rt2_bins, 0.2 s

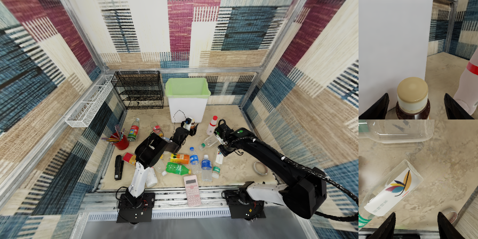R 238 -242 132, 21 -23 -95, 42 -85 30, 57. L 456 -51 126, 81 -59 -2, -59 -81 0, 73. Camera -44 56 795, 62 -1 -78, -3 -100 -1

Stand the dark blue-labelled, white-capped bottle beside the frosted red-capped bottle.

0 127 145 125 144 136 104 102 110 141 132 135 130 126 53
